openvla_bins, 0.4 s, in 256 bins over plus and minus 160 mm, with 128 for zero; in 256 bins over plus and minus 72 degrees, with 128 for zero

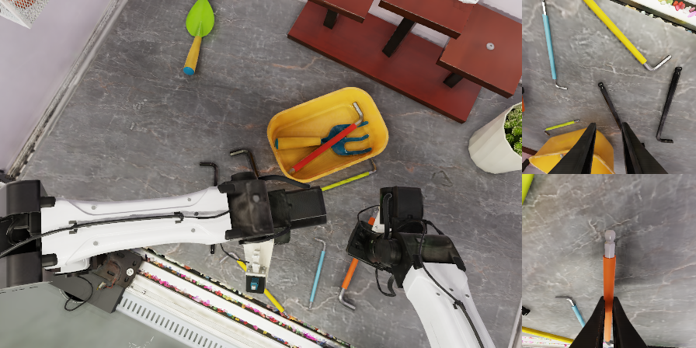R 211 149 702, -4 16 99, 90 43 -4, 11. L 9 100 655, 11 23 97, -99 -7 13, 37. Camera 752, 1 -20 -98

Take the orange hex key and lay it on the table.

128 129 135 129 128 128 0 129 129 127 128 129 129 104
